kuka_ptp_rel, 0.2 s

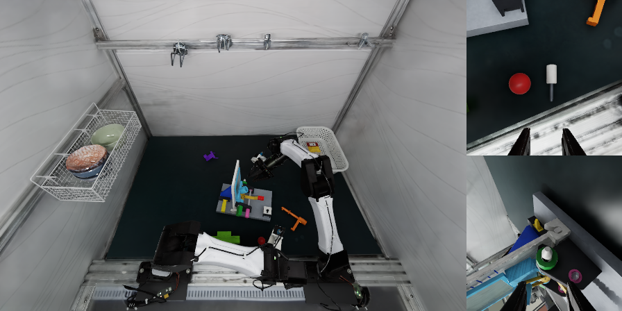R joints 17 139 115 -80 -58 3, 372 -47 97, -35 78 -52, -9 -58 -81, 35. L joints -96 110 80 -51 -28 -70, 46 -91 78, 46 -17 -87, -38 -92 -2, 31. Camera -134 37 862, 65 1 -76, 0 -100 -1

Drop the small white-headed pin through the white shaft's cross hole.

R: GRIP(34.4)
L: PTP_REL {A1 1.24, A2 2.62, A3 -0.48, A4 3.48, A5 0.20, A6 1.22}
L: GRIP(31.3)
